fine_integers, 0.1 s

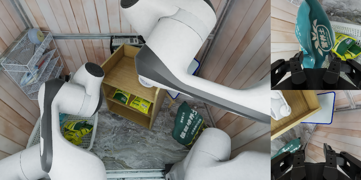R 308 -216 543, 37 -50 -78, 42 -66 62, 36. L 258 279 299, 5 61 -79, 26 -77 -58, 54. Camera -120 -48 890, 63 -2 -78, -2 -100 0
30845,-21581,54290,23852,7209,2913,3601,25767,27879,29902,-24702,-3028,-1709,5404

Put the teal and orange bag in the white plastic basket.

30855,-21588,54290,23858,7200,2918,3598,25876,27957,29073,-24696,-3050,-1704,1725
